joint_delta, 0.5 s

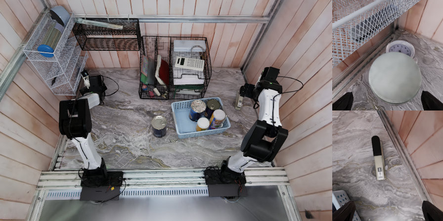R joints -24 89 79 -46 1 0, 363 -470 198, 50 -25 -83, -43 -90 1, 86. L joints 5 111 67 9 -28 -17, 503 426 106, 67 54 -51, 61 -79 -3, 86. Camera -189 0 948, 53 -2 -85, -2 -100 1

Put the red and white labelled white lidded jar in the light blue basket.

R500500500500500500501 L511545535549521518501
